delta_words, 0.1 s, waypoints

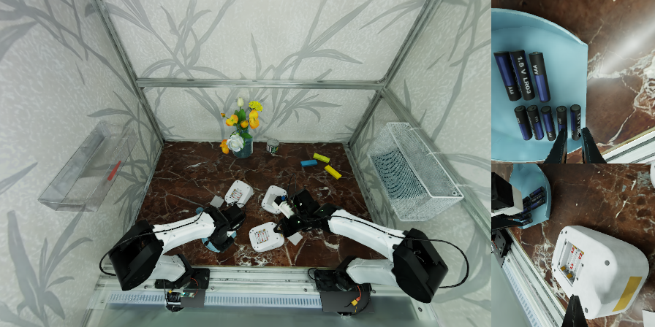R 123 800 295, -65 76 -1, 66 57 49, 0. L -103 857 260, -3 100 2, 70 3 -72, 15. Camera 892, 0 78 62, 100 0 0

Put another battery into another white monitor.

R left 3 down 3 away 2 tipaway 0 L right 1 near 4 tipnear 1 tipright 1 close 1
